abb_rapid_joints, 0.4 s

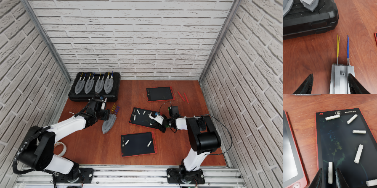R joints 9 97 37 1 -42 -49, 309 -147 33, 27 71 -65, 93 -36 -1, 21. L joints -21 85 45 -8 -8 -6, 364 185 99, 66 -12 -75, -20 -98 -2, 57. Camera -134 -58 910, 63 0 -78, 0 -100 1
T_ROB_R: MoveAbsJ [8.7,97.3,37.0,0.9,-42.2,-48.8], vmax, fine, tool0;
T_ROB_R: g_MoveTo 20.7;
T_ROB_L: MoveAbsJ [-20.6,84.9,44.7,-8.1,-7.9,-6.2], vmax, fine, tool0;
T_ROB_L: g_MoveTo 57.2;

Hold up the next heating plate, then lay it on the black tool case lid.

T_ROB_R: g_MoveTo 21.0;
T_ROB_L: MoveAbsJ [-24.3,78.0,32.4,3.9,-9.1,-7.2], vmax, fine, tool0;
T_ROB_L: g_MoveTo 58.2;
